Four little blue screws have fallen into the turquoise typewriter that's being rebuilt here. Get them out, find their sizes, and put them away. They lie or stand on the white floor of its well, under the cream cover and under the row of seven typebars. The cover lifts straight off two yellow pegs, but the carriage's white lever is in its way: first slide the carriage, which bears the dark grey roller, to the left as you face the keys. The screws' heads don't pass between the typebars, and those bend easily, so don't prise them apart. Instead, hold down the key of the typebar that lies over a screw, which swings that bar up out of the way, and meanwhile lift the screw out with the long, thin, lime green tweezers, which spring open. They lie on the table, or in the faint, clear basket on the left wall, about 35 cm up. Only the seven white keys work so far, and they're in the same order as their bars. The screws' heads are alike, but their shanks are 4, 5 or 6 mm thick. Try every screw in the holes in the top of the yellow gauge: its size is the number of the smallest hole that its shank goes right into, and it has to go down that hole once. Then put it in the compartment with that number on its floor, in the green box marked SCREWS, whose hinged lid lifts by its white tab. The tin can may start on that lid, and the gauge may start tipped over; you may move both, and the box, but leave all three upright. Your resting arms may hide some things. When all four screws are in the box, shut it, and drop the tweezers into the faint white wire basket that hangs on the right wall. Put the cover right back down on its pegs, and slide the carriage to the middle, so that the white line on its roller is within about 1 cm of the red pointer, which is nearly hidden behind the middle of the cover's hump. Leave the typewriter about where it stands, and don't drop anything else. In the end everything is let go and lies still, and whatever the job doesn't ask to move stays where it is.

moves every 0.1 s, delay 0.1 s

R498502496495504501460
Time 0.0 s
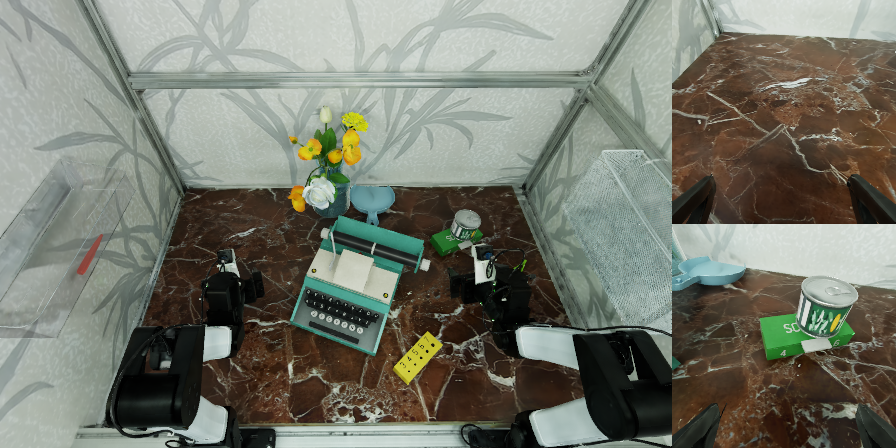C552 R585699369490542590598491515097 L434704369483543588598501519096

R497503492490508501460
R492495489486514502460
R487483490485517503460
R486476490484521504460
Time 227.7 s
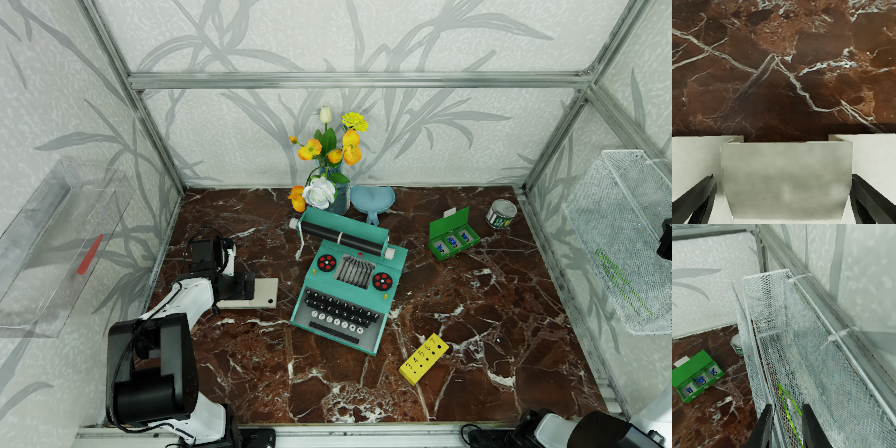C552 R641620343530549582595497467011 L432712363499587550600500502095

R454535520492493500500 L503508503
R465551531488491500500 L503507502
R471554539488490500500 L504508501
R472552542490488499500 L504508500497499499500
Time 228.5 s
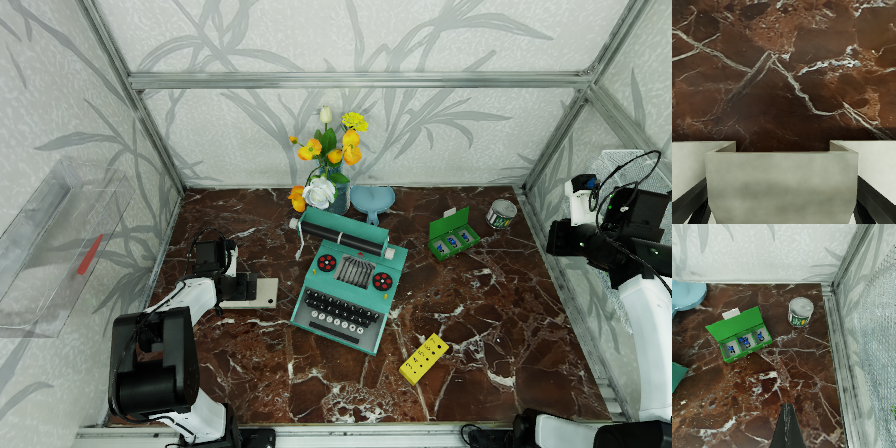C552 R612650363502568574600496501000 L432714363499587549600500502095

R468552544492480498500 L500498502
R467554543492478498500 L500498502
R465555541492477498500 L500498502
R467550538493478498500 L500498501
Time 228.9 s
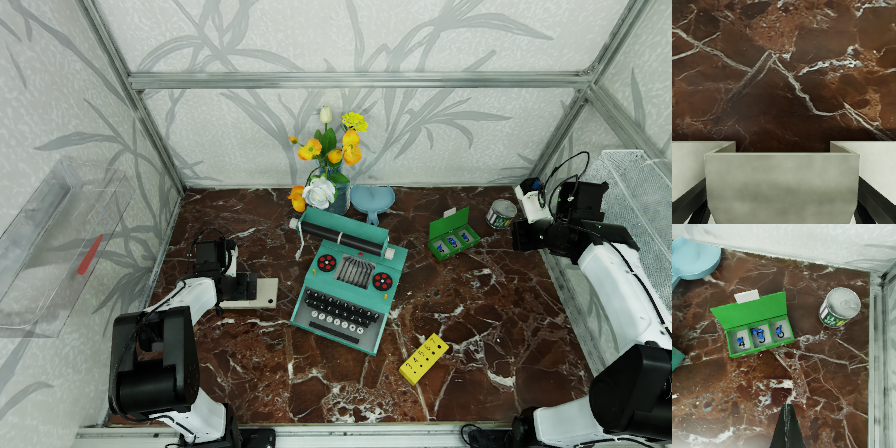C552 R603670377489577563598497521000 L432714364499587549600500503095

R470541537494479499500
R477524530498484499500
R482512522500488500500
R488502511501493500500
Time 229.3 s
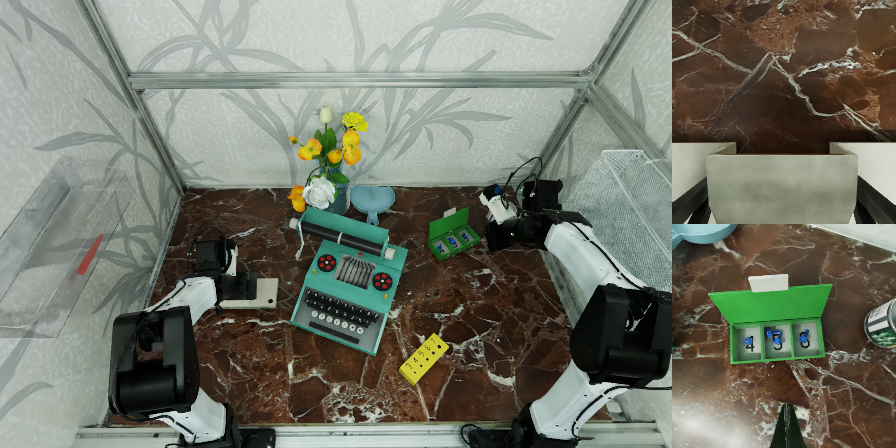C552 R595687386479582553592499539000 L432714364499587549600500503095

R491496507501495500500
R493495505501497500500
R494496504
R494498503
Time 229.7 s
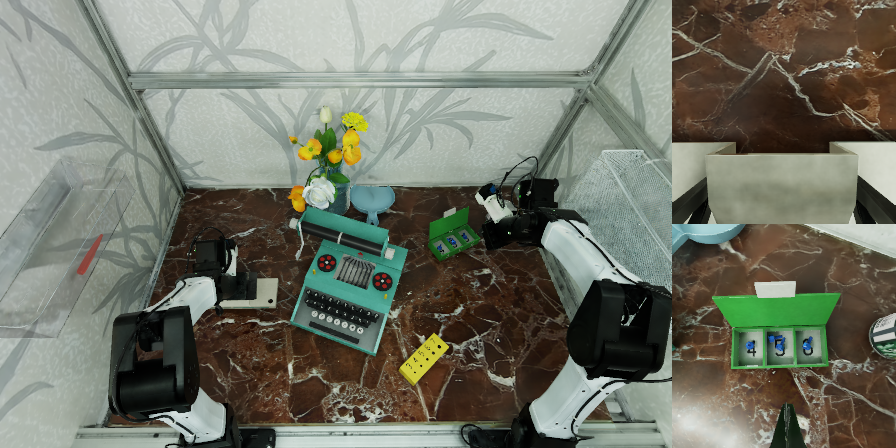C552 R594687388477582553591498542000 L432714364499587549600500503095

R494498503
R495499502
R497500500
R499502498
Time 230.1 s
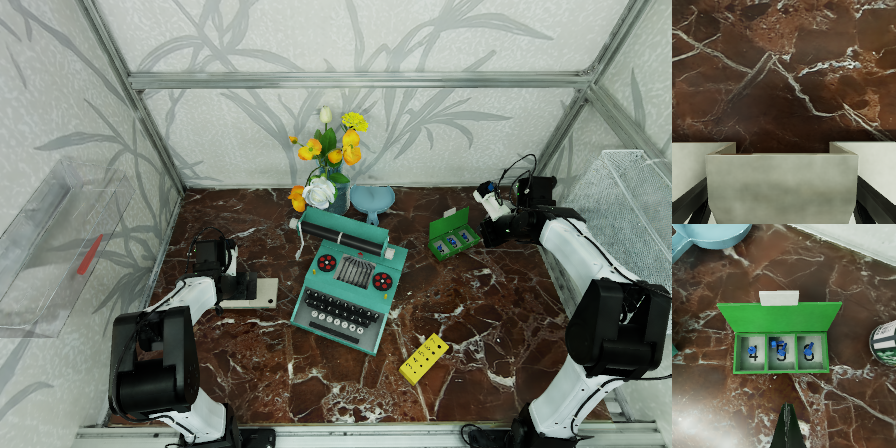C552 R593686389476581553590498543000 L432714364499587549600500503095

R500502498
R500501498
hold
hold
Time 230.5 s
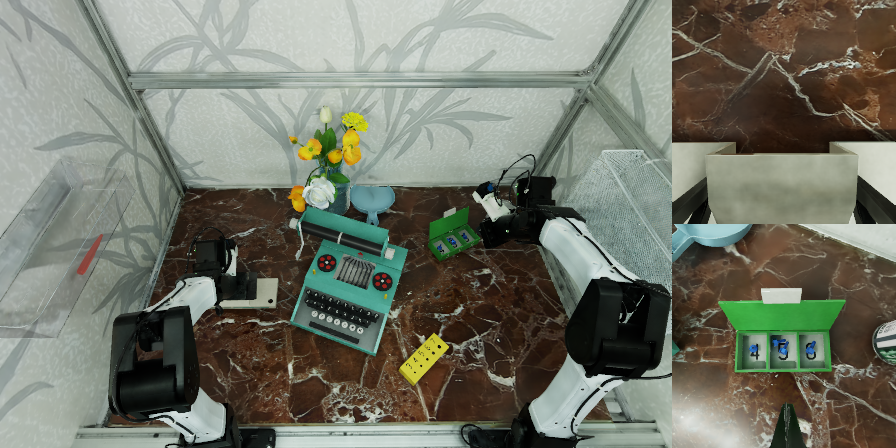C552 R593687389476582552590499544000 L432714364499587549600500503095

hold
hold
L500500500500500500477
L500499501500500500477
